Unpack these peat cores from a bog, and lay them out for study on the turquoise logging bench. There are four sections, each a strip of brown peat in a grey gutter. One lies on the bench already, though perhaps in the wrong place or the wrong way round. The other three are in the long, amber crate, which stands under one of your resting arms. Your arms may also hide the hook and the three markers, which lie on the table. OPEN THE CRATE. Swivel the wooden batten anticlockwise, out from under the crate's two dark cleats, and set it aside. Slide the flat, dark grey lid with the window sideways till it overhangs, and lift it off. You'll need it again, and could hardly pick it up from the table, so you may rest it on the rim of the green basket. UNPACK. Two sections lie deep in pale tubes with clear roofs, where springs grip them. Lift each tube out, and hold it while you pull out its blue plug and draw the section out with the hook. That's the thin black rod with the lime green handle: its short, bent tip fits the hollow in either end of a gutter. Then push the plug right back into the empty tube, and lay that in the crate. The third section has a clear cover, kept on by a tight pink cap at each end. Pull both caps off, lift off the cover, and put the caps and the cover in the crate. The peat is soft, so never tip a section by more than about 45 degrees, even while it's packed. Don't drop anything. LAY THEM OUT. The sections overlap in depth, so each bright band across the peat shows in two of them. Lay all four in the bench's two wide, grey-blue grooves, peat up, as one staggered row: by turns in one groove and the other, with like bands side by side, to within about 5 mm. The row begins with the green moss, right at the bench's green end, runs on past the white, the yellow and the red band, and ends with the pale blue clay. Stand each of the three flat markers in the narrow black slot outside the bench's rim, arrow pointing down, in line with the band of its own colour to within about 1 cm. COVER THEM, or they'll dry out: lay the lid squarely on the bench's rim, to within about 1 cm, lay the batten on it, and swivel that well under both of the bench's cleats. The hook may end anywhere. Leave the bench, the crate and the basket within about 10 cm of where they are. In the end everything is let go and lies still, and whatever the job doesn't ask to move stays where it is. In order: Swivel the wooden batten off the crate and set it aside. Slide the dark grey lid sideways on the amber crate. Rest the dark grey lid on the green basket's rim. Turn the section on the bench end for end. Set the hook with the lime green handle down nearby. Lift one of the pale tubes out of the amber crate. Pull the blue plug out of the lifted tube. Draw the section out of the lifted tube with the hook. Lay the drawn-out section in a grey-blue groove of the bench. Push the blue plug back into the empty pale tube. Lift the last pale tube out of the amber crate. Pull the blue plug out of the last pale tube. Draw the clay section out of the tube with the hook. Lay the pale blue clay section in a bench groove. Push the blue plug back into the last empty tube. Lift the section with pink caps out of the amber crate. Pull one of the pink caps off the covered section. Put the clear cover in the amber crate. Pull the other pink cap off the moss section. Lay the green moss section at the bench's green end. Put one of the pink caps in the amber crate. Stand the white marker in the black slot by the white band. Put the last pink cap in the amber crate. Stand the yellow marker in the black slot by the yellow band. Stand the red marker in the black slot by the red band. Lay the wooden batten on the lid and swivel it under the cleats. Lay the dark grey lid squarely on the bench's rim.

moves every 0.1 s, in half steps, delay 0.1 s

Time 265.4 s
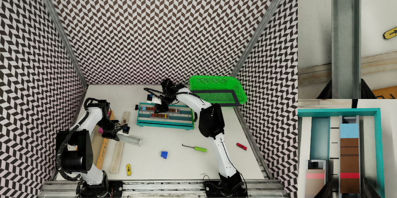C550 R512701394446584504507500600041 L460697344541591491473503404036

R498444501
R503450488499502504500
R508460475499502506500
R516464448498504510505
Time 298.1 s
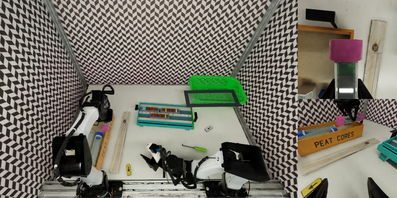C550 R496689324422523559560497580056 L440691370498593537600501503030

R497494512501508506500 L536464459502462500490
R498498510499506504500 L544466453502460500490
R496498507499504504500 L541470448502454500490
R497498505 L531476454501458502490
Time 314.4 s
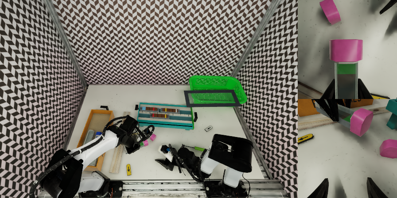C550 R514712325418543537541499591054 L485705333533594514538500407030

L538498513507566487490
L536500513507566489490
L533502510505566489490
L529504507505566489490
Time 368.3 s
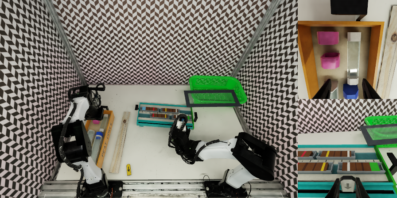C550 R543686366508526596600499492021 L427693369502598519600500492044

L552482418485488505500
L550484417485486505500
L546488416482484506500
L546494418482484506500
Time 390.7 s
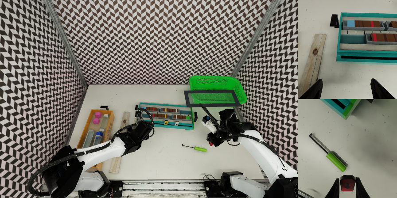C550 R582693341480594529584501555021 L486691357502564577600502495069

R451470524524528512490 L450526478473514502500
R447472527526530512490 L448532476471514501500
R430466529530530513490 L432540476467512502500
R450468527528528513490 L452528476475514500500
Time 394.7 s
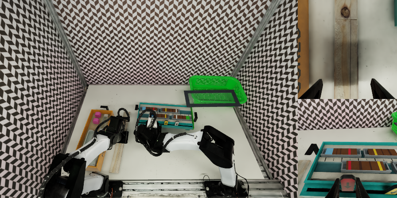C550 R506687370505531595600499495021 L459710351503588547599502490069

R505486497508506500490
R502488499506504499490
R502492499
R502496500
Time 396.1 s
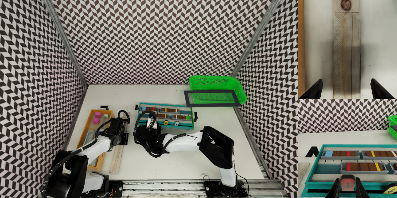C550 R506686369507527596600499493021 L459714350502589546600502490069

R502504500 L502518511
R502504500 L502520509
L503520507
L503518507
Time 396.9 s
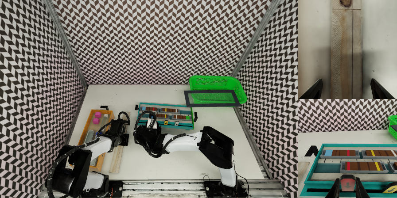C550 R507686369507528596600498493021 L459718351503588548600502491069

L500506502
L500506502
L501506502
L502502500
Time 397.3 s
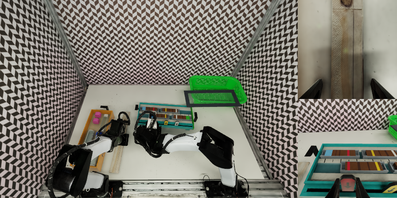C550 R507686369507528596600498493021 L459719352502588547599502490069

L504500501
hold
hold
hold
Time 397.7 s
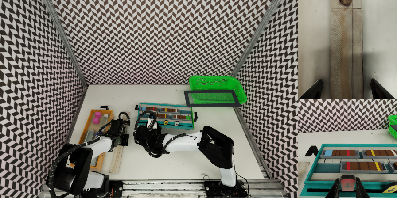C550 R507686369508528596600499493021 L459719352503588547599502489069

hold
L500500500500500500465
L500500500500500500465
L500500500500500500481
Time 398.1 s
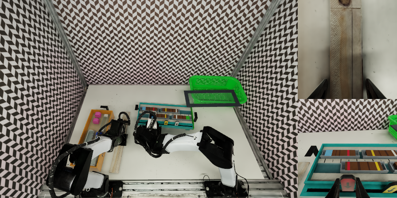C550 R507686369508528596600499493021 L459719352503588547599502489050

L500500500500500500489
L500500500500500500489
L500500500500500500489
R498506500 L500492500
R498512500 L500482500
R498516500 L500472500
R498516500 L500462502
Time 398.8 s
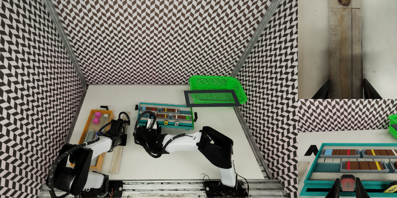C550 R506687369508528596600498493021 L459719351503588547599502489046

R498510500 L501464504
R498506501 L502470509
R498504500 L501480506
R498504500 L501484506
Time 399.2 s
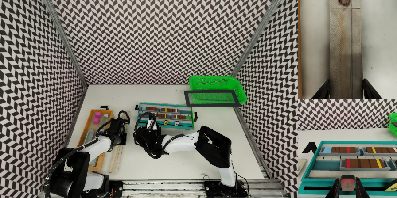C550 R506690369508528596600498493021 L459716351503589546599502489046

R500506500 L502482509
R500506500 L504480511
R498506500 L504482511
R498504501 L502488509
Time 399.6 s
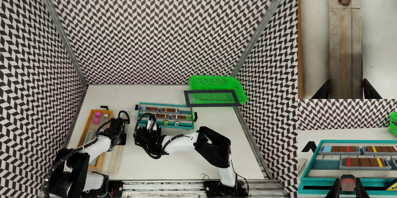C550 R506691369508528596600498493021 L459715351503589546599502489046

R498504501 L501496502
R498506501
R498508500
R498510501
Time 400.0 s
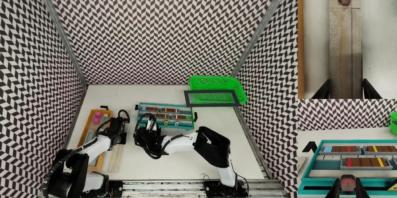C550 R506691369507527596600499492021 L459714352503588547599502489046

R498512501
R496516501
R494518501
R494516501
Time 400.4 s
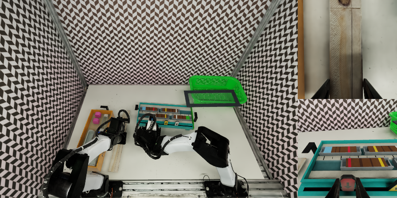C550 R506691369508527596600500492021 L459714352503588547599502489046

R494510499
R494500499
R494498499
R494498499
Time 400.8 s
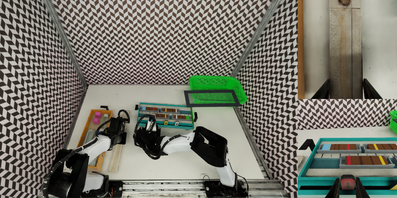C550 R506693369508527596600499492021 L459714352503588547599502489046

R494498499
R494498499
R494498499
R494498499
R494498499
R494498499
R494498499
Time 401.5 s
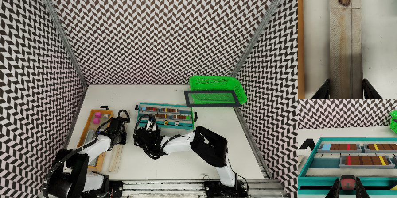C550 R506694369508528596600498492021 L459714352503588547599502489046

R496498499
R496498499
R496498499
R496498499
hold
R498498500501500502516
R498498500501500502516
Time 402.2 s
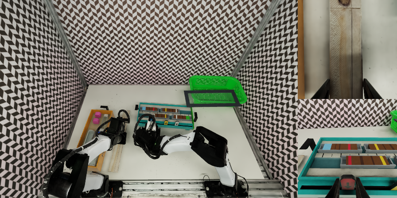C550 R506693369508528596600498492022 L459714352503588547599502489046

R500498500501500502512
R503496503
R507496504
R507498504
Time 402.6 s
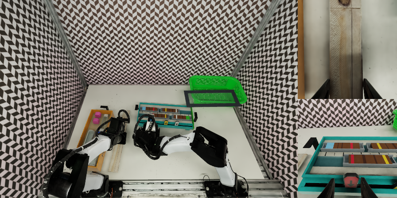C550 R504694369506528596600499494035 L459714352503588547599502489046

R508496500
R508494494
R508490485
R507486479
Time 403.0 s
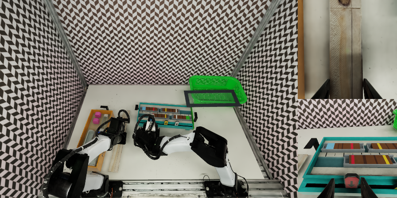C550 R504693369506528596600500494035 L459714352503588547599502489046

R506476466
R508468459
R525460465503506505500
R539456474503508513500
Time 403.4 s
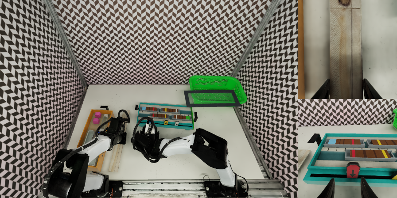C550 R503693364505529596600499495035 L459714352503588547599502489046

R570456481503510523505
R591462480502512527505
R575472485502510525500
R572472492503510531500
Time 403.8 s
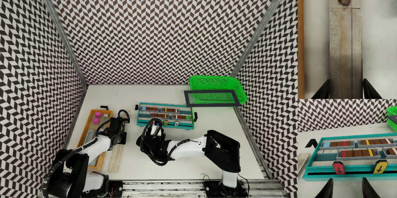C550 R512688360505529596599508493040 L459714352503588547599502489046

R577478497504510536500
R587484498502508535500
R587480504503508540506
R583480505504506544506
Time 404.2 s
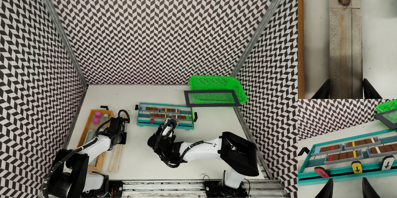C550 R524686358505529596597522488041 L459714352503588547599502489046

R577484506503506542500
R578488508503506542500
R577488512504504544500
R577494512505504540500
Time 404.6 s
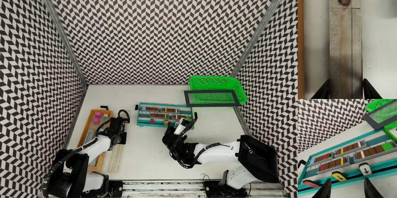C550 R538684359504528596590540485046 L459714352503588547599502489046

R575494513505502540507
R573492515506502543507
R571494514507500541500
R570494516507500541500
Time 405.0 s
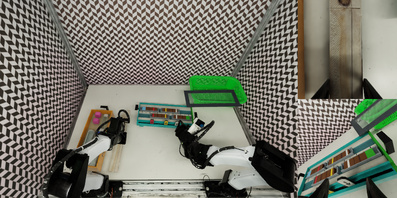C550 R552684361504527596580556481052 L459714352503588547599502489046

R568496518507498541500
R564496517507498539500
R563498519509496541500
R561498520509496541500
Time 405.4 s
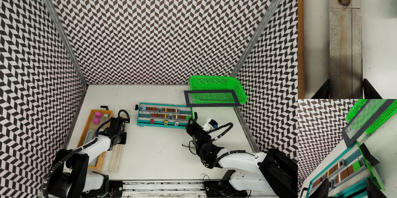C550 R566685364504525597568571479052 L459714352503588547599502489046

R559498522509494539500
R554496525511494540500
R553496527513492540500
R549498526514492538500
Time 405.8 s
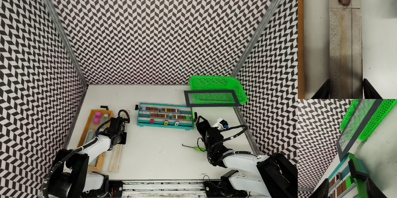C550 R580686369505523597553582478052 L459714352503588547599502489046

R550502530514490538500
R548496534517490541500
R545492535518490539500
R540488540521490540500
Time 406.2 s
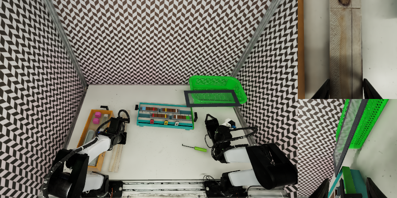C550 R593691374505523597536590477052 L459714352503588547599502489046

R536478547524492538500
R535474553525492535500
R520464539525492524500
R513468534522494522500
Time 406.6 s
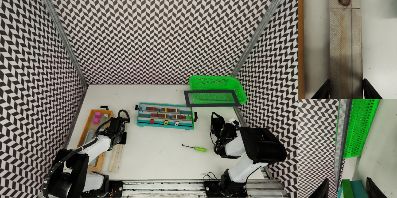C550 R602694380503519598519596480052 L459714352503588547599502489046

R510476529518494519500
R516484530514496518500
R516488526513498515500
R511486521511498513500
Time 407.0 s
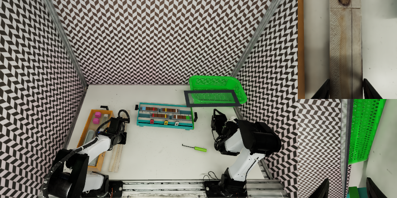C550 R605694386501514599509599486052 L459714352503588547599502489046

R508488516510498511500
R511488515510498509500
R511490515508498508500
R511492515508498508500
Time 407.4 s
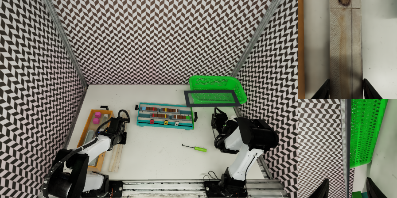C550 R606694388501512599504599488052 L459714352503588547599502489046

R509490512507498506500
R506492508507498504500
R503492503
R502492500
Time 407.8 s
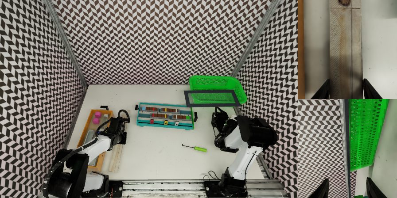C550 R607694390500510599501599490052 L459714352503588547599502489046

R502490500
R502490500
R502492500
R502496500
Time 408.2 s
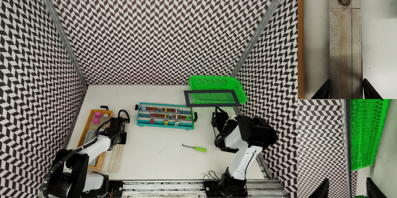C550 R607693390500508600500600492052 L459714352503588547599502489046

R500498500
hold
hold
hold
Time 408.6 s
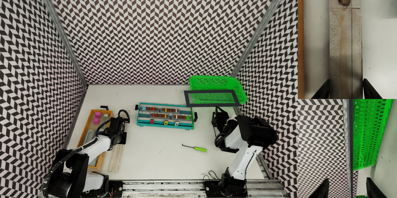C550 R607693390500508600501600492052 L459714352503588547599502489046

R499498512
R498496524502502499500
R499500533
R499510533500502500500
R498514526
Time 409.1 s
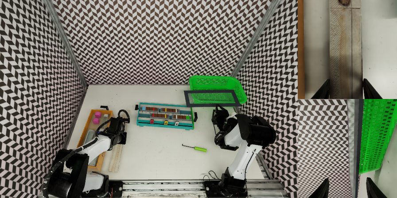C550 R608691394500504600501600496052 L459714352503588547599502489046

R495512521
R495508513
R495508513
R494514515
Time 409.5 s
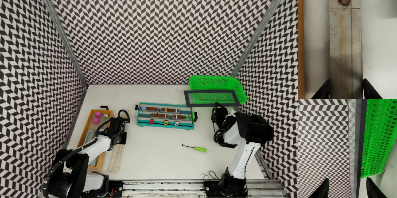C550 R608691397500503600501600497052 L459714352503588547599502489046

R494520517
R494522517
R495522511493502503500
R495518505495502503500
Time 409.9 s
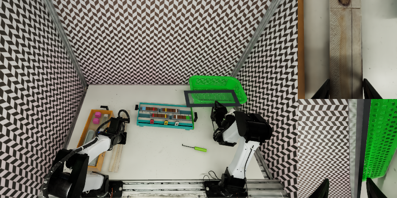C550 R608691400500502600502600498052 L459714352503588547599502489046

R495516503
R494512501
R494506501
R494506501
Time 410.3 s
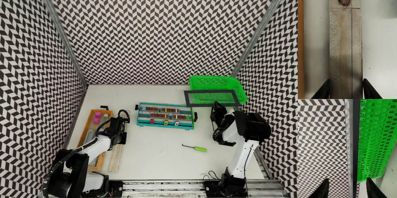C550 R608693400500503600501600497052 L459714352503588547599502489046

R496506501
R500506500
R500504500
R500504500
